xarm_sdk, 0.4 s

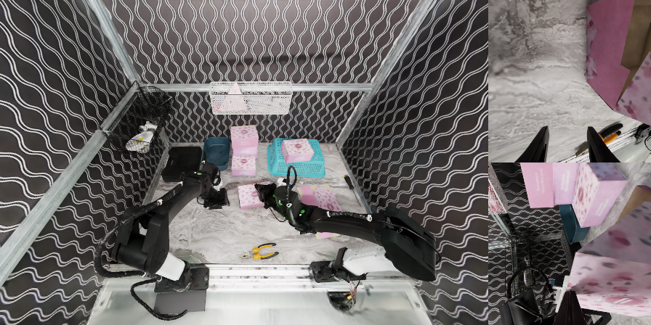R 309 -4 175, 79 52 -31, -28 -14 -95, 0. L 269 146 89, 1 -40 -92, 4 -92 40, 40. Camera -60 72 799, 63 -3 -78, -5 -100 0
right.set_servo_cartesian([309.4, -4.0, 174.9, -108.4, 2.0, -57.2])
right.set_gripper_position(0)
left.set_servo_cartesian([268.9, 146.2, 89.5, 156.5, 0.5, 2.5])
left.set_gripper_position(367)

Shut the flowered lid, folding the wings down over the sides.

right.set_servo_cartesian([326.0, 7.6, 192.5, -106.0, 3.1, -57.4])
left.set_servo_cartesian([270.9, 141.5, 101.1, 153.7, -2.6, 1.6])
left.set_gripper_position(366)
